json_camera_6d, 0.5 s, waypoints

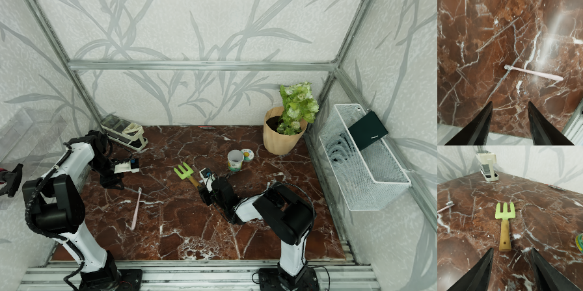R -59 169 929, -54 -25 80, 79 -47 39, 57. L -398 148 883, 19 61 77, 28 72 -64, 56. Camera 887, 0 -64 -77
{"right": {"position": [-0.059, 0.169, 0.929], "rotation": [-0.278, -0.846, -0.456, 0.793, -0.470, 0.388], "gripper": 0.057}, "left": {"position": [-0.398, 0.148, 0.883], "rotation": [0.940, -0.338, 0.036, 0.282, 0.716, -0.639], "gripper": 0.056}}

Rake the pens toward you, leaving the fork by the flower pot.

{"right": {"position": [-0.067, 0.170, 0.932], "rotation": [-0.279, -0.847, -0.453, 0.791, -0.470, 0.393], "gripper": 0.056}, "left": {"position": [-0.402, 0.143, 0.880], "rotation": [0.932, -0.361, 0.039, 0.309, 0.733, -0.606], "gripper": 0.057}}
